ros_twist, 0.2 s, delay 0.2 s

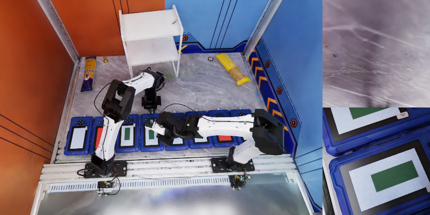R 132 47 96, 18 53 -83, 94 -33 -1, 0. L 308 79 14, -26 -1 -96, 2 -100 1, 10. Camera -179 48 912, 50 -2 -87, -4 -100 0

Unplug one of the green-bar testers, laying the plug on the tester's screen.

right_twist: {linear: {x: 0.000, y: 0.000, z: 0.000}, angular: {x: 0.00, y: 0.00, z: 0.00}}
right_gripper: {position: 0.000}
left_twist: {linear: {x: 0.025, y: -0.005, z: 0.077}, angular: {x: -0.01, y: -0.01, z: 0.00}}
left_gripper: {position: 0.000}
